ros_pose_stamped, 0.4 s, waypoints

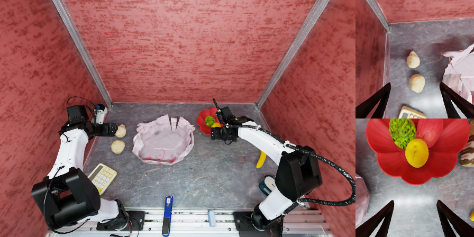R 379 -184 111, 35 -3 -94, -7 -100 0, 79. L 380 421 191, 63 -6 -77, -9 -100 0, 95. Camera -51 59 798, 63 0 -77, 0 -100 1
right_pose: {position: {x: 0.3787, y: -0.1844, z: 0.1109}, orientation: {x: 0.983, y: -0.034, z: 0.178, w: 0.007}}
right_gripper: {position: 0.0794}
left_pose: {position: {x: 0.3800, y: 0.4206, z: 0.1909}, orientation: {x: 0.941, y: -0.040, z: 0.336, w: 0.016}}
left_gripper: {position: 0.0947}

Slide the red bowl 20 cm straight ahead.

finished: true
